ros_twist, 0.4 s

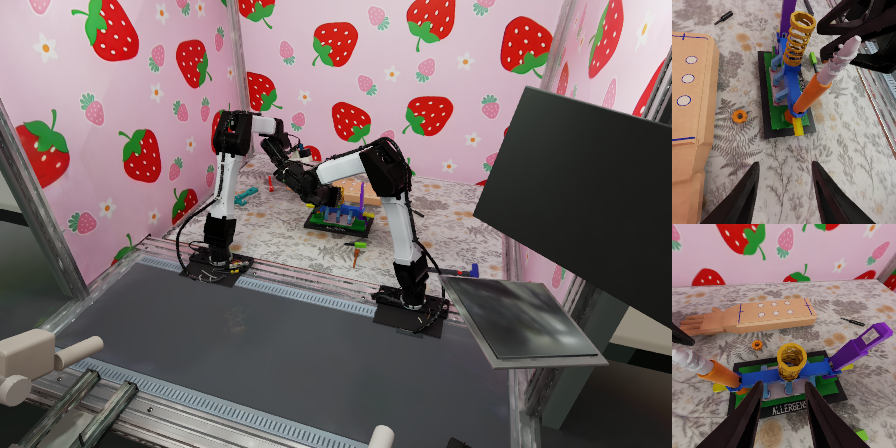R 273 22 144, 86 -13 -50, -14 -99 2, 45. L 344 170 119, -20 -69 -69, -98 11 18, 53. Camera -871 -350 872, 78 25 -58, 30 -95 0

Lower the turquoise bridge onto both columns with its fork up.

right_twist: {linear: {x: -0.114, y: -0.030, z: 0.008}, angular: {x: 0.05, y: -0.33, z: 0.59}}
right_gripper: {position: 0.045}
left_twist: {linear: {x: -0.001, y: 0.057, z: -0.013}, angular: {x: 0.47, y: 0.23, z: 0.46}}
left_gripper: {position: 0.054}
